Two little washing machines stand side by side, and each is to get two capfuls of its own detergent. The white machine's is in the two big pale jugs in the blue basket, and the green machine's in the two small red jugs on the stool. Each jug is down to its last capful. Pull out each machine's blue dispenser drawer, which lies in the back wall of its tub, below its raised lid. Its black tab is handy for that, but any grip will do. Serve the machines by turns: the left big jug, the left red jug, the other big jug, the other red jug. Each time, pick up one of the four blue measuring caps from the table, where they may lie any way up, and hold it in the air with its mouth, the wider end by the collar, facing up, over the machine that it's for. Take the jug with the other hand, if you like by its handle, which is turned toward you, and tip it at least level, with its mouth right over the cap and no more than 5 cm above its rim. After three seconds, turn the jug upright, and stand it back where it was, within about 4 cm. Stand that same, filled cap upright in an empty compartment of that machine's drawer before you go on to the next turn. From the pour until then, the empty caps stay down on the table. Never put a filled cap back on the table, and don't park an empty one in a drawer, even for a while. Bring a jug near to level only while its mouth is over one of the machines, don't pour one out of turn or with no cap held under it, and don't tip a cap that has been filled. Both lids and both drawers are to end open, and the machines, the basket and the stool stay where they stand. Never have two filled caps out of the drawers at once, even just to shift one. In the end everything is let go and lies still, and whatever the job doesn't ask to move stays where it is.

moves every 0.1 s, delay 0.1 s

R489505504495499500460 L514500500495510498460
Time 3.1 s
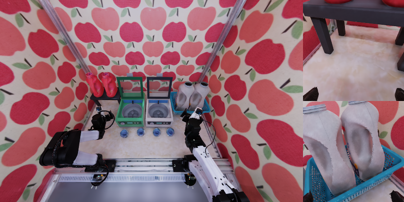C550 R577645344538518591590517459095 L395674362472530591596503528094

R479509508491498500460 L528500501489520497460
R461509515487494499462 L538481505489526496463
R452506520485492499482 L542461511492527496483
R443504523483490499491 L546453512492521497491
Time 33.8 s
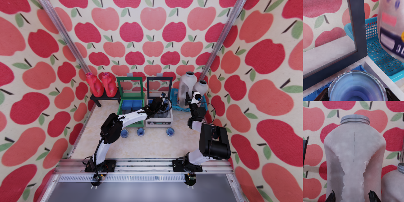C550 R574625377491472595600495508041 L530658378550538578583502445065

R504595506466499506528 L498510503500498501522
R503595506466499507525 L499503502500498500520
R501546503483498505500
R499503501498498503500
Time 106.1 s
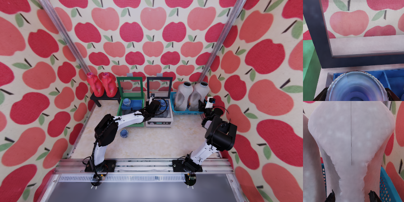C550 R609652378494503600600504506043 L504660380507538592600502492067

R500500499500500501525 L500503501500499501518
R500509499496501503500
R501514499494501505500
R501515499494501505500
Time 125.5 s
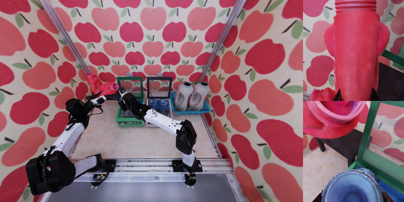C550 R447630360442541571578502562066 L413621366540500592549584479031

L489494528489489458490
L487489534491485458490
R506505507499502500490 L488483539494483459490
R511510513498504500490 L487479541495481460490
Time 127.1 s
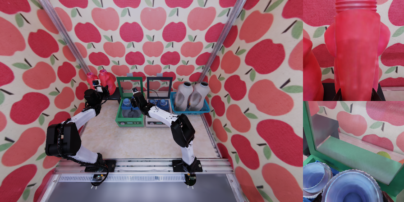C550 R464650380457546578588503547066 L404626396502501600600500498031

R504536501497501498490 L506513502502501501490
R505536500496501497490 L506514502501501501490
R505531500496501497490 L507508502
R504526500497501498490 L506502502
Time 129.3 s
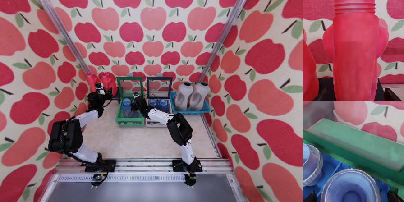C550 R465662380459550576589502546086 L406632397503500600600501497067

hold
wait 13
R504490494499501498500 L500499488
R509482488497501496500 L500499475499500500500
R513463481498501497500 L500494460499500500500
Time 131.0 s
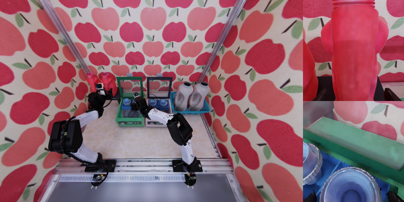C550 R466663379460552575589502546086 L406635395503503600600501497067

R515443479 L499479451
R516438473503501503500 L497472451504500500500
R517445469504502503500 L495476454
R516462470503501502500 L495482463502499500500
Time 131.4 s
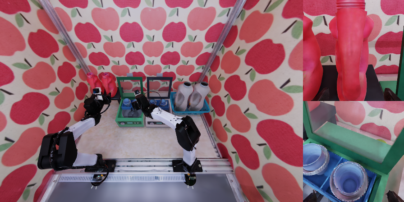C550 R470646371458551575588503547086 L407631379504502600600501496067

R515478473502501500500 L496485470502499500500
R510492484 L497489481
R507498493 L497493489
R504499498 L497497495
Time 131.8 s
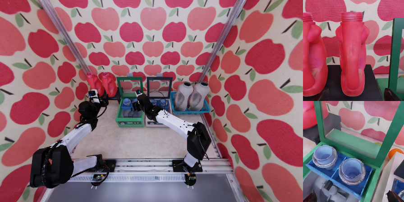C550 R473640364457550575588503548086 L406628373504500600600501496067

R503499499 L497497496
R503498500 L496496496
R503497500 L497495496
R502497500 L499495497
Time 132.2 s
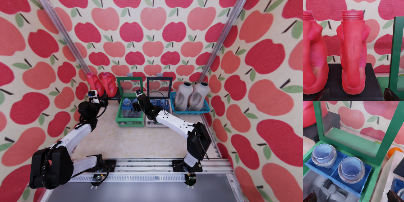C550 R474641364458550576588503547086 L406628372503501600600501497067

R501497499 L500497499
R501497499
R501497499
R501498500
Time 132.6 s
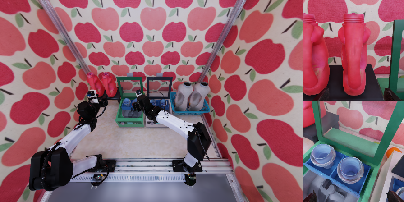C550 R474640364459550576589502546086 L405627372503500600600501497067

hold
hold
hold
hold
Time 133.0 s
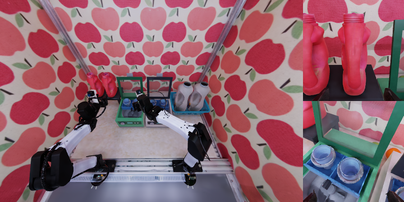C550 R474640364459549577589502546086 L405627372503500600600501497067

hold
hold
hold
hold
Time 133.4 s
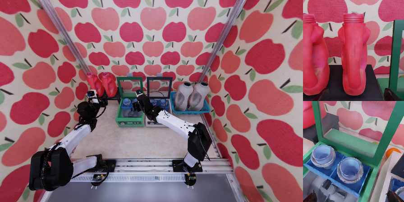C550 R474640364459549577589502546086 L405627372503500600600501497067

hold
hold
hold
hold
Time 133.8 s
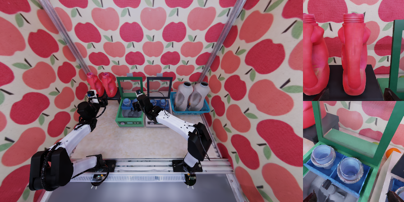C550 R474640364459549577589502546086 L405627372503500600600501497067

hold
hold
hold
hold
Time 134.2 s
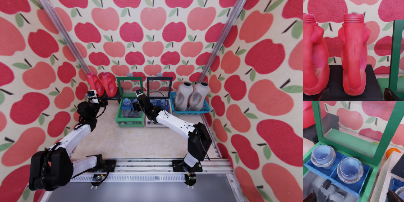C550 R474640364459549577589502546086 L405627372503500600600501497067

done
